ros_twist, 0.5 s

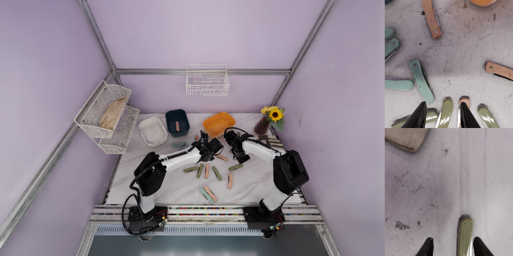R 296 -234 72, 16 -35 -92, -92 -40 -1, 42. L 305 7 110, 53 -1 -85, -8 -100 -3, 37. Camera -120 68 885, 63 0 -78, 0 -100 0

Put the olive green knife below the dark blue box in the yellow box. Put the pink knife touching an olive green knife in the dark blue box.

right_twist: {linear: {x: -0.023, y: -0.003, z: -0.010}, angular: {x: 0.01, y: 0.04, z: -0.02}}
right_gripper: {position: 0.042}
left_twist: {linear: {x: -0.123, y: -0.039, z: -0.061}, angular: {x: -0.01, y: 0.15, z: -0.09}}
left_gripper: {position: 0.036}
